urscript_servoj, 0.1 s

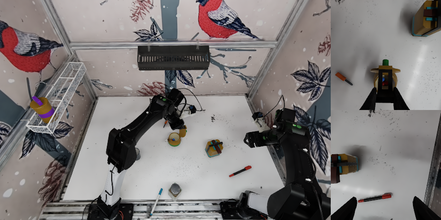R joints -23 72 69 -65 -12 -30, 266 -375 189, 40 8 -91, 17 -99 -1, 80. L joints -36 122 120 -66 15 32, 369 -28 165, 12 -40 -91, -95 -31 1, 24. Camera -119 49 883, 64 0 -77, -1 -100 -1
servoj([-0.3940, 1.2583, 1.2061, -1.1417, -0.2173, -0.5217]) # right
rq_move(30) # right
servoj([-0.6343, 2.1300, 2.0875, -1.1432, 0.2575, 0.5512]) # left
rq_move(189) # left

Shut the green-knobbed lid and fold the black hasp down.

rq_move(29) # right
servoj([-0.6343, 2.1300, 2.0878, -1.1442, 0.2575, 0.5512]) # left
rq_move(207) # left
